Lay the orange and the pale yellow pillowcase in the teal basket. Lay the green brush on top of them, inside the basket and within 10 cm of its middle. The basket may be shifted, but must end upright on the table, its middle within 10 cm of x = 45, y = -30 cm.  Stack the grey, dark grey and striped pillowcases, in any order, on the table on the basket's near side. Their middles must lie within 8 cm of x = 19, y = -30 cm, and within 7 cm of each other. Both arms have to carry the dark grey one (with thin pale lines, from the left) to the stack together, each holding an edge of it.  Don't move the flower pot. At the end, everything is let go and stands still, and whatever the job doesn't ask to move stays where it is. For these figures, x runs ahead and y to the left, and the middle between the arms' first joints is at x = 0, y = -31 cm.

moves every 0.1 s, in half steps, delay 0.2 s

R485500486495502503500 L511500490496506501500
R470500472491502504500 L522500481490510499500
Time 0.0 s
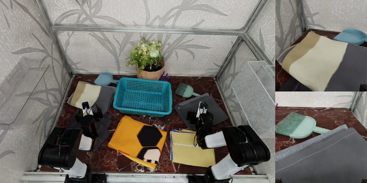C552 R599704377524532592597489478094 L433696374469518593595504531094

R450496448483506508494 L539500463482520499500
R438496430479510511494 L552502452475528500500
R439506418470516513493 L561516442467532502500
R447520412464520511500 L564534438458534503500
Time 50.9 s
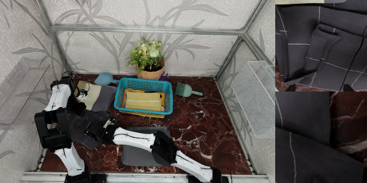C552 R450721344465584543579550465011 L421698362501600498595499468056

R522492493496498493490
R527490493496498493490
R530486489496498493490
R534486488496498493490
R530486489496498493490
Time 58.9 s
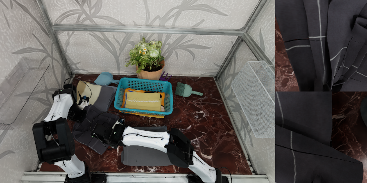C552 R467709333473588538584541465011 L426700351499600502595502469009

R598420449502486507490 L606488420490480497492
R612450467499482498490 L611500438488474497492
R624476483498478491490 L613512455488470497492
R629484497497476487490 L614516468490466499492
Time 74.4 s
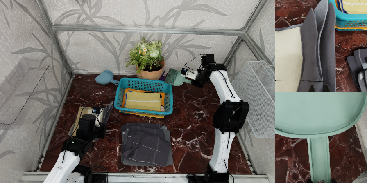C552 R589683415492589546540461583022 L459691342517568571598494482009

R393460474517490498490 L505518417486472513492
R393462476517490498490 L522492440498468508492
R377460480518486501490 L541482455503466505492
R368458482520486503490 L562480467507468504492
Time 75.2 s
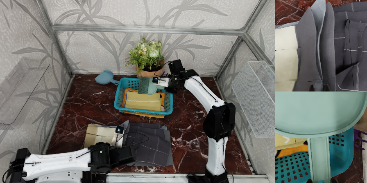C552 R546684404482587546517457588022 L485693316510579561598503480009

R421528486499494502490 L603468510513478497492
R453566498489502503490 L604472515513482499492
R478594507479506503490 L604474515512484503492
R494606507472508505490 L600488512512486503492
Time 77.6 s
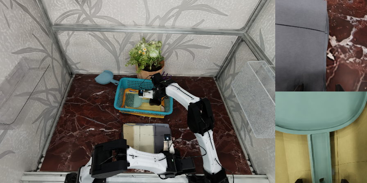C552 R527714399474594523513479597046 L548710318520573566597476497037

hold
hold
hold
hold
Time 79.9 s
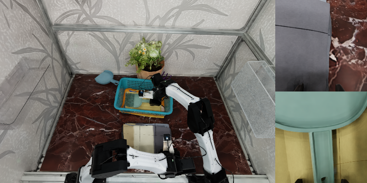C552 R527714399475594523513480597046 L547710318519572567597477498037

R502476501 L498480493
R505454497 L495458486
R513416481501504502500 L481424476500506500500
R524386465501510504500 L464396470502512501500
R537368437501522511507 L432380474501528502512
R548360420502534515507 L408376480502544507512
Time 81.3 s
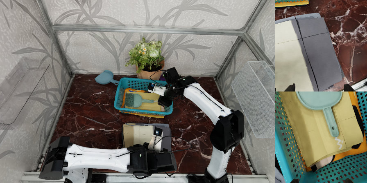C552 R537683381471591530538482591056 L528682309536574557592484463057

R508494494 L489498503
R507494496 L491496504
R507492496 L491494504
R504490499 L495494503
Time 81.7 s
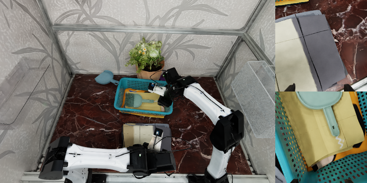C552 R537683380472591529539483590056 L527683309535575556591487461057

R502492501
hold
hold
hold
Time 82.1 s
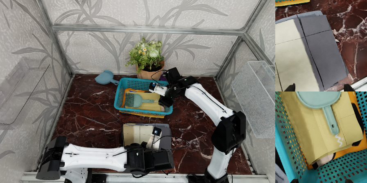C552 R538682380471591530540483590056 L526682310535575556591486461057

hold
hold
hold
hold
hold
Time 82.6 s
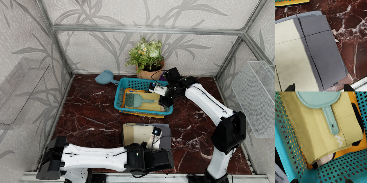C552 R538682380471591530540483590056 L526682310536575556591486461057

hold
hold
hold
hold
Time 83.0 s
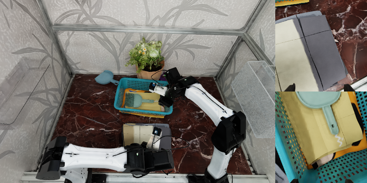C552 R538682380471591530540483590056 L527682310536575556591485461057

hold
hold
hold
hold
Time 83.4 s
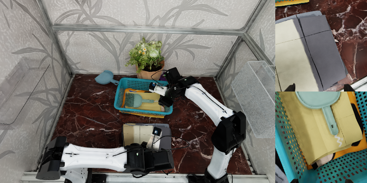C552 R538682380471591530540483590056 L527682310536575556591485461057

hold
hold
hold
hold
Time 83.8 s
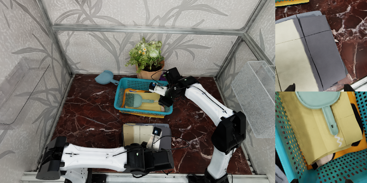C552 R538682380471591531540482590056 L527682310536575556591485461057

done
